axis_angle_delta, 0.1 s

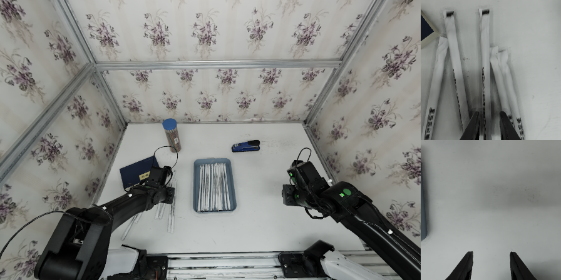R 203 -245 166, 46 -4 -89, -9 -100 0, 40. L 276 242 20, 42 -7 -90, -17 -99 0, 21. Camera -60 51 789, 65 -1 -76, -2 -100 0

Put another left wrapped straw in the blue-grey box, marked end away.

right position: 0.0 0.0 0.0; rotation: -0.21 0.58 -0.78 0.1; gripper: 4.0
left position: -0.3 0.3 -0.7; rotation: 0.06 0.95 0.31 1.5; gripper: 2.1
